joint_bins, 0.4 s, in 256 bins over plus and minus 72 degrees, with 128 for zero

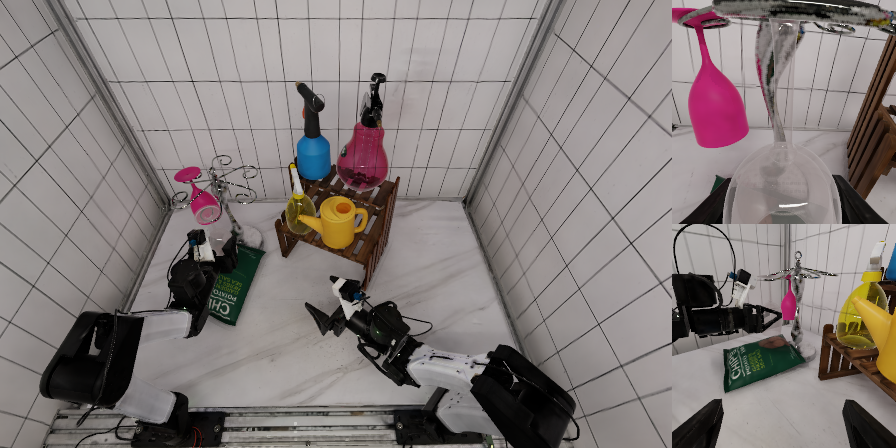R joints 45 72 16 57 -5 1, 245 -33 199, 63 77 2, 77 -63 -1, 87. L joints -8 88 27 58 -3 -5, 422 253 178, 99 -9 -6, -8 -99 10, 66. Camera -126 -59 887, 65 -1 -76, -1 -100 0

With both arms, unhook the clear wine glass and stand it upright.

127 129 128 128 127 128 241 129 123 130 117 129 131 132
